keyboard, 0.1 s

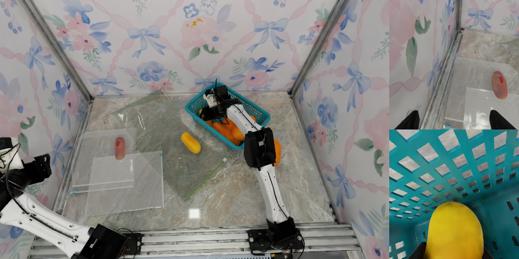R 50 888 672, -48 79 37, 85 32 41, 46. L -504 600 281, -23 54 81, 96 -1 28, 74. Camera 918, -1 84 55, 100 1 0

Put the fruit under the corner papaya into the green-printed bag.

R> r12 s1 x5
